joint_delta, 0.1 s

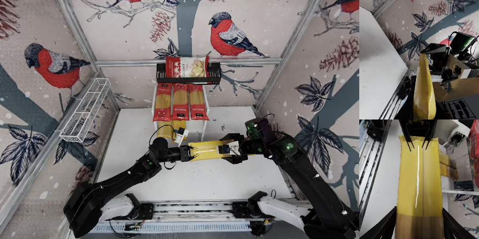R joints 29 61 77 -67 -21 -68, 196 -132 308, 33 60 -73, 88 8 47, 75. L joints -44 67 38 27 40 -59, 189 -26 299, 12 -99 -4, -47 -9 88, 18. Camera -118 58 900, 64 0 -77, -1 -100 -1

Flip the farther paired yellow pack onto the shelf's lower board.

R549438469634576471460 L496473534454476631482
